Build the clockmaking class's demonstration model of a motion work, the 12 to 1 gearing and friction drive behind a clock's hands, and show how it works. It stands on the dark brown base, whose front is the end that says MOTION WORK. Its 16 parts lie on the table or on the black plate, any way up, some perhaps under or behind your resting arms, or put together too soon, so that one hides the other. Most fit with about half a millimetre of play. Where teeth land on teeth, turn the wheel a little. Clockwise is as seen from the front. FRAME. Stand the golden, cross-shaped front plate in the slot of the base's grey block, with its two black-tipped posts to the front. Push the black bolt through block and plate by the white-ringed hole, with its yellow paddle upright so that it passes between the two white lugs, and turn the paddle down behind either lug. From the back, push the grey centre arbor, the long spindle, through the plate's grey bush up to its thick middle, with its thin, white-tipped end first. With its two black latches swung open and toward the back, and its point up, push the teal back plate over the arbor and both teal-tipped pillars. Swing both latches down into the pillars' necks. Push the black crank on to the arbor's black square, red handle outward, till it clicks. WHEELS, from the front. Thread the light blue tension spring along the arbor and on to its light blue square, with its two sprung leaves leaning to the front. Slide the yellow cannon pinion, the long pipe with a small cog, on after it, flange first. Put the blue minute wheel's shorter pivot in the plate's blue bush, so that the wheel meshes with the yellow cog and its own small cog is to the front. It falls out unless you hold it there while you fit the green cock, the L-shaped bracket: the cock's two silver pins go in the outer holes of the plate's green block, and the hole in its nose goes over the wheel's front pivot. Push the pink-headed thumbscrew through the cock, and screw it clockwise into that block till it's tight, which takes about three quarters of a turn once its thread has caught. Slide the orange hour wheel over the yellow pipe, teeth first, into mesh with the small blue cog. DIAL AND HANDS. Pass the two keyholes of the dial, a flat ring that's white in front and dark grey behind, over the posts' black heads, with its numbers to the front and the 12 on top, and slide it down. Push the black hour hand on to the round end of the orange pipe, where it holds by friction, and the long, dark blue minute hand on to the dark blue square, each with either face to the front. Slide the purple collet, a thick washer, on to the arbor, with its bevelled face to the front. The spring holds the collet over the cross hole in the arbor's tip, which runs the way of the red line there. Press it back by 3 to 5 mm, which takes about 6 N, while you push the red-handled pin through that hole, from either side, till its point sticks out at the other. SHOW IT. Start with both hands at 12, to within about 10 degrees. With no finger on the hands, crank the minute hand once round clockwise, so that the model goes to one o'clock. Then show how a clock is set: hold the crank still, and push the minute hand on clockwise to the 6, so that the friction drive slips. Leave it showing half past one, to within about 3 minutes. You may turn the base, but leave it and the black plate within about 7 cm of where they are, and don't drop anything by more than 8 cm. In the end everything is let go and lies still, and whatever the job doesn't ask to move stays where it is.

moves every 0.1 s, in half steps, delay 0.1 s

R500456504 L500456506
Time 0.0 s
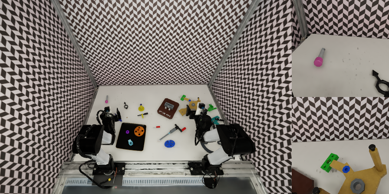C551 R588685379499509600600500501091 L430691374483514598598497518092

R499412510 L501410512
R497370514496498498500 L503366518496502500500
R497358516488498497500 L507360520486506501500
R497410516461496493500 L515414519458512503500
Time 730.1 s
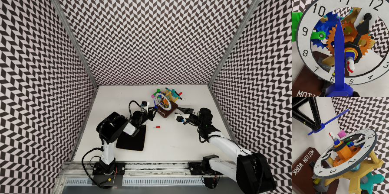C551 R550671363429525566521418553037 L516687375573504568563457435027

L506468500514504495490
L504476498510502495490
L502488498
L502496498
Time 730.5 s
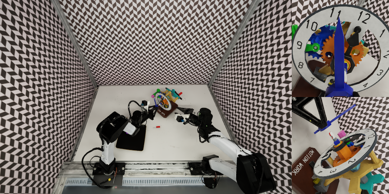C551 R550671363429525566521418553037 L517683375574498567561460432027

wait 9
L500504502
L502504504
L504504504
L506504506
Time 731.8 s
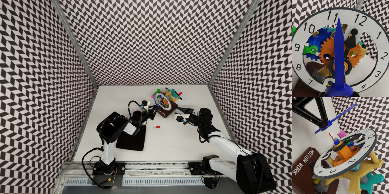C551 R550671363429525566521418553037 L517683375574498567561460431027

L506506506
L506510506
L506512506
L508512505
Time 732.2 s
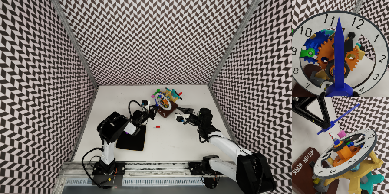C551 R550671363429525566521418553037 L519682375575497567560461431027

L506510506
L502510506
L500512506
L498514506
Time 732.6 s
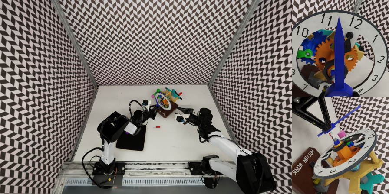C551 R550671363429525566521418553037 L519682375575497566560461430027

L498512504
L498512504
L498508504
L498506504
L498502502
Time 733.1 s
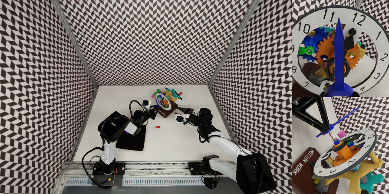C551 R550671363429525566521418553037 L519683376575498567561460431027

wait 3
L502500502
L502500504
L504500504
L504500504
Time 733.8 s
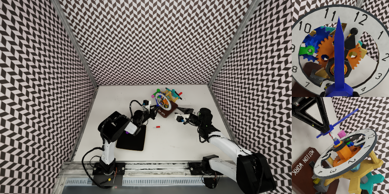C551 R550671363429525566521418553037 L520683376574498567561460431027

L504500504
L504502506
L504502506
L504502506
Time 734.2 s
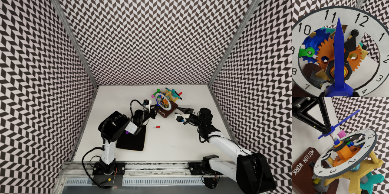C551 R550671363429525566521418553037 L520683377574498567561460431027

L504502504
L504500504
L504500504
hold
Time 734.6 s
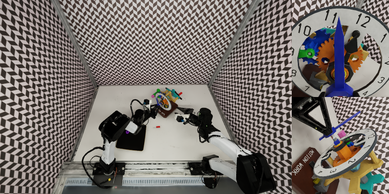C551 R550671363429525566521418553037 L521683378574498567561460431027

hold
hold
hold
hold
hold
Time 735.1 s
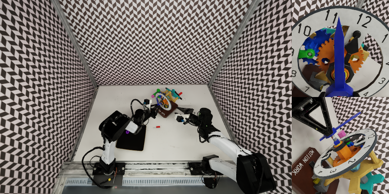C551 R550671363429525566521418553037 L521683378574499567561460432027

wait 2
L504500500
L506500502498502502490
L506500506
L506500506
L506500506
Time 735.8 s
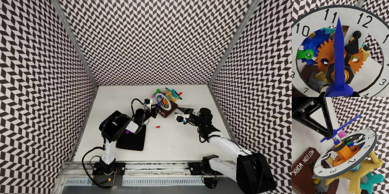C551 R550671363429525566521418553037 L522683379574499567561460432027

L506502506
L506502506
L506502504
L506500504
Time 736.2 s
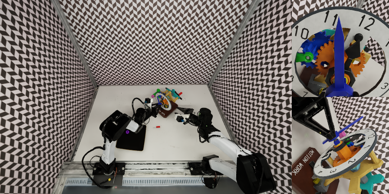C551 R550671363429525566521418553037 L523683380574499567561460432027

L508500503
L506502504
L506502504
L506502504
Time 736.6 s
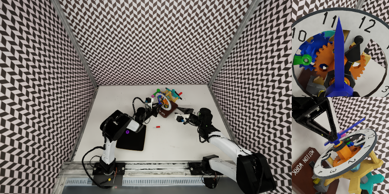C551 R550671363429525566521418553037 L524683380575499567561460432027

L506502504
L506500504
L504500504
L504500504
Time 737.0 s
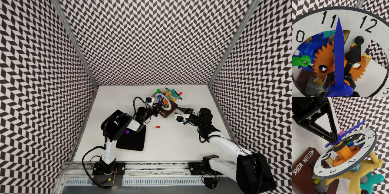C551 R550671363429525566521418553037 L524683381575500566561460431027

L504500504
L504500502
hold
hold
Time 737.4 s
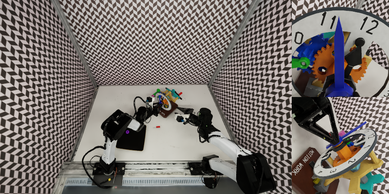C551 R550671363429525566521418553037 L525683382575500566561460431027

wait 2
L500500500500500500517
L500502500500500500517
L500502500500500500516
hold
